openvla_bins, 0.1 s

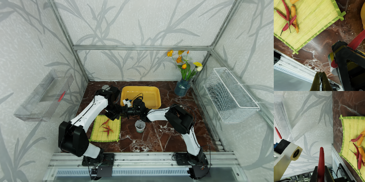R -149 155 803, -99 9 10, 14 71 69, 9. L -131 183 761, 19 67 71, 61 -65 45, 3. Camera 868, 0 -64 -76

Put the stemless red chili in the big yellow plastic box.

128 128 128 128 128 128 17 128 129 125 129 131 132 2
